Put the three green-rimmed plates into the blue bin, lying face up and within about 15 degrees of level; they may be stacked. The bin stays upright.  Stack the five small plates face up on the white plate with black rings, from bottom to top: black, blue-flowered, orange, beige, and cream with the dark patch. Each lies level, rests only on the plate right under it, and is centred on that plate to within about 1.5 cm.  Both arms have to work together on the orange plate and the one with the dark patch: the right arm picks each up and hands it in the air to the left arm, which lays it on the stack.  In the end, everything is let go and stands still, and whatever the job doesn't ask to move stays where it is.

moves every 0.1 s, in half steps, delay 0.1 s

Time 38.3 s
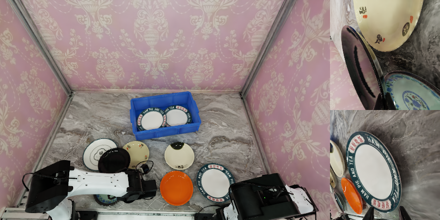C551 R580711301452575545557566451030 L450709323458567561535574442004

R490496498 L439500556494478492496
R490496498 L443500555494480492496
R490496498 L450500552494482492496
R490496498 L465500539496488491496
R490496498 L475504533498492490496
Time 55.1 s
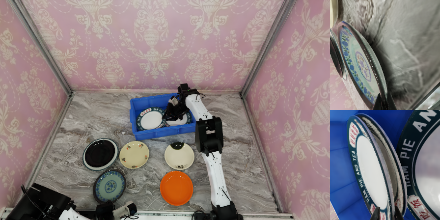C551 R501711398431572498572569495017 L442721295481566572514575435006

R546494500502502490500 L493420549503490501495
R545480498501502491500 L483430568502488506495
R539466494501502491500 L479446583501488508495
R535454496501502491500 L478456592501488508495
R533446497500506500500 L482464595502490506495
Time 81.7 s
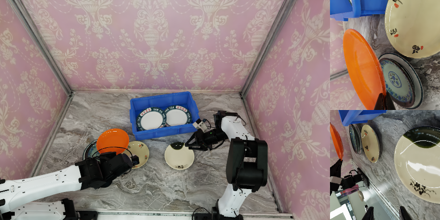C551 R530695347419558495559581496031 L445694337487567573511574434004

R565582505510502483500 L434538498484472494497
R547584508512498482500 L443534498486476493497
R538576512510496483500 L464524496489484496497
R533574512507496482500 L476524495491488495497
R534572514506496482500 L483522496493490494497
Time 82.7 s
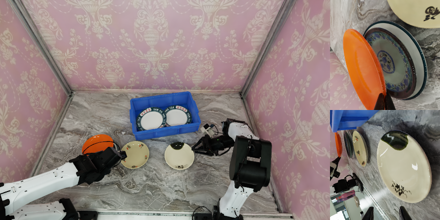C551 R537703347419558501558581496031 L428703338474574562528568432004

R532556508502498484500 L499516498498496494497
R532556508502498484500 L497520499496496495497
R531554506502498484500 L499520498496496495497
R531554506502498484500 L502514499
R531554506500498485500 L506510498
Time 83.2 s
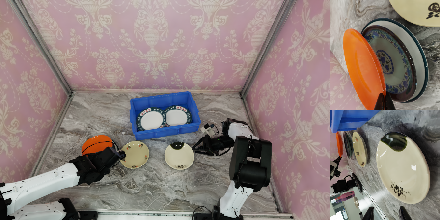C551 R537703347419559502559581497031 L427705338473574562530567433004

R531554506499498483500 L503508497
R531554506500498485500 L503508497
R531554506502498484500 L502508495
R531554506502498484500 L502508495
R531554506500498485500 L502508495
R531554506500498485500 L502508495
R531554506500498485500 L502508495
R531554506502498484500 L502506495
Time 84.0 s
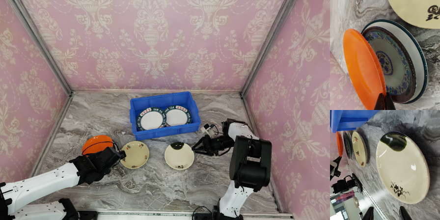C551 R537704347419559502559581497031 L428706338474574562531567433004

R531552506502498484500 L501506497
R527546506500496485500 L501504497
R522538506503496486500
R522538506501496487500
R522534506503498486500
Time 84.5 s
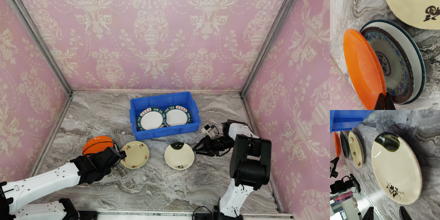C551 R538706347420560502560580496031 L428706338474575561532566432004

R520534507503498486500
R520534507501498487500
R519532505502498488500
R519532505502498488500
R519532505502498488500
R519532505502498488500
R519532505502498488500
R519532505502498488500
R517530504502498488500
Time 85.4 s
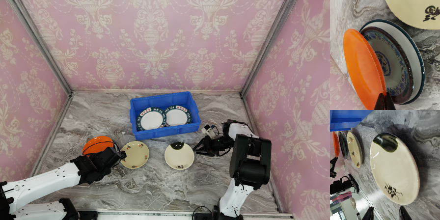C551 R539707348421561502561579497031 L428707338474575561532566432004

R514522503501498491500
R507512501
R504508500
R503506501
R503504501
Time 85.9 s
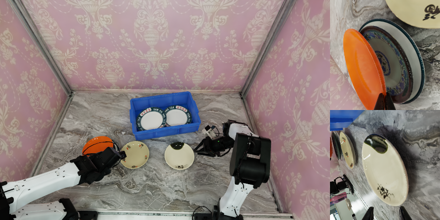C551 R541710348423564501564577498031 L428707338474575561532566432004

R502504499
R502504499 L502508499
R502504499 L504516498
R502504499 L502520499
L504516500
L506506504506502498514
L509500505505502496513
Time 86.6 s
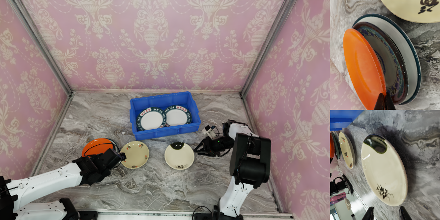C551 R541710348423564501564577498031 L427710337472576559531565431004

L509498505506502498510
L506498504
L506498504
L503498503
L503500503504500498521
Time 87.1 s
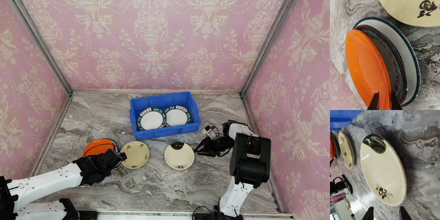C551 R541710348424564501564576498031 L428710337473576560532565431015

L503500503502500499521
L503506503502500499511
L503512503
L506512498
L506510493
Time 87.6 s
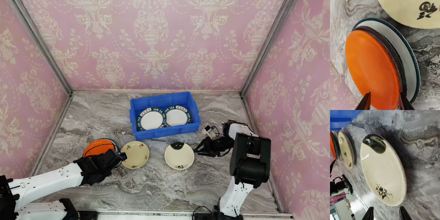C551 R541710348424564501564576498031 L428711337473576560532565431036

L511502485
L514498477
L512482471
L507466471
L502438480503496503500
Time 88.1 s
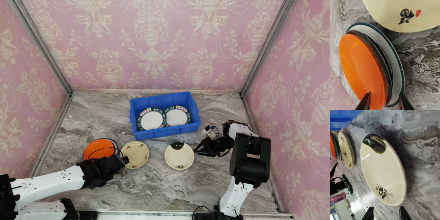C551 R541710348424564501564576498031 L431711333475576560531564430036

L502414488507496501500
L525428492509508505500
L549456492510522509500
L551482491507526512500
L561490496510528513494
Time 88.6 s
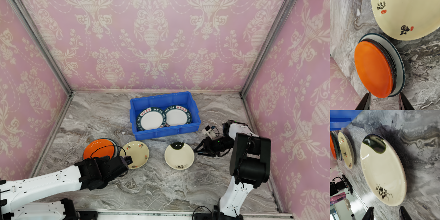C551 R541710348424564501564576498031 L438701330480575563527566430036

L576482505515532509494
L577480508515532504500
L583480510519534503500
L583482510519534503500
L585482510519534503500
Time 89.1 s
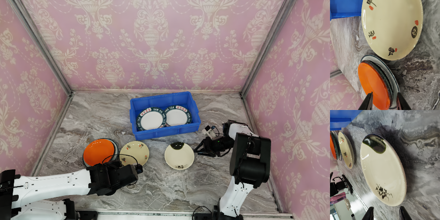C551 R541710348424564501564576498031 L450702329489571569508570429030

L563480510515524500500
L547492513513516499500
L537502510510512498500
L532512508510512498500
L527514506509510501500
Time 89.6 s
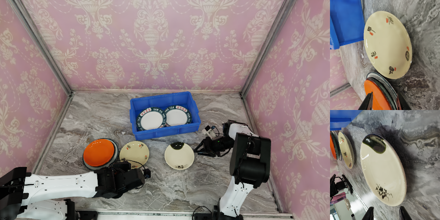C551 R541710348424564501564576498031 L460703329498568573499573432030

L519514505509508501500
L515508504507506501500
L511508504507504501500
L506510504507504501500
L503514503505504502500
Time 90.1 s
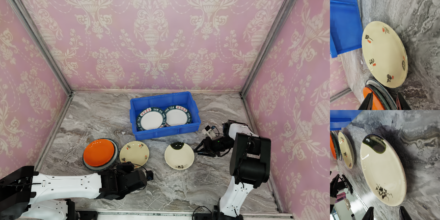C551 R541710348424564501564576498031 L462706329501567574497574433030

L503516501505504502500
L503508503
L505504502
L503500503
L503498503
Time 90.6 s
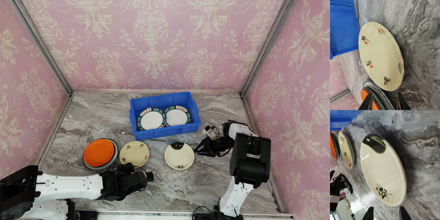C551 R541710348424564501564576498031 L463709329501567575497575433030

hold
hold
hold
L502520504
L502542504
L501558506
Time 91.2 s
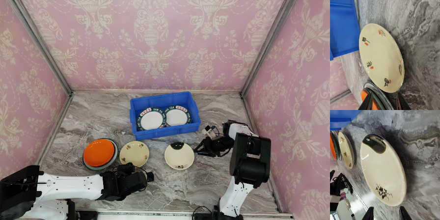C551 R541710348424564501564576498031 L463710330501566575496575434030

L505558507
L510540509504500494500
L513524510503500492500
L513508514503500492500
L510500519504500494500
